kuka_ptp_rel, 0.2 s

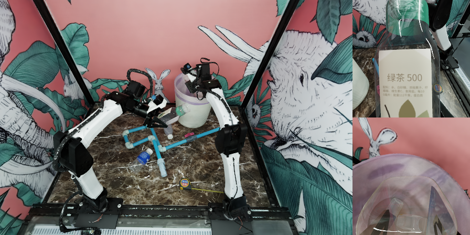R joints 18 129 138 -41 1 -26, 594 -116 311, 82 24 -52, 48 -79 38, 57. L joints -24 97 97 -56 61 52, 288 11 321, -13 -91 -40, -99 13 4, 51. Camera -175 -42 882, 65 1 -76, 4 -100 2

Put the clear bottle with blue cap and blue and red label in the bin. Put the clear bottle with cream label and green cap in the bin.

R: PTP_REL {A1 -0.98, A2 1.10, A3 -3.31, A4 2.71, A5 0.56, A6 9.59}
R: GRIP(35.8)
L: PTP_REL {A1 -0.01, A2 -0.19, A3 -0.11, A4 0.13, A5 -0.44, A6 -0.38}
L: GRIP(36.2)
